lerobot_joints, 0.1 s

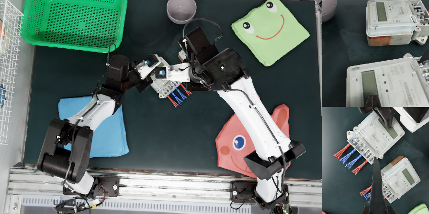R joints 36 127 137 -84 -2 -58, 379 -17 210, 20 19 -96, 98 6 21, 18. L joints -16 112 56 15 31 26, 429 97 63, 49 -67 -56, -82 -58 -2, 0. Camera 175 59 940, 13 1 -99, 4 -100 0
{"right_j1.pos": 35.6, "right_j2.pos": 126.7, "right_j3.pos": 137.0, "right_j4.pos": -84.2, "right_j5.pos": -1.9, "right_j6.pos": -57.5, "right_grip.pos": 19, "left_j1.pos": -15.6, "left_j2.pos": 111.7, "left_j3.pos": 55.6, "left_j4.pos": 15.3, "left_j5.pos": 30.7, "left_j6.pos": 25.7, "left_grip.pos": 0}

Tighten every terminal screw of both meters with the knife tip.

{"right_j1.pos": 35.5, "right_j2.pos": 122.6, "right_j3.pos": 135.2, "right_j4.pos": -84.0, "right_j5.pos": -1.8, "right_j6.pos": -57.7, "right_grip.pos": 0, "left_j1.pos": -15.7, "left_j2.pos": 112.0, "left_j3.pos": 55.5, "left_j4.pos": 13.3, "left_j5.pos": 30.4, "left_j6.pos": 25.9, "left_grip.pos": 0}
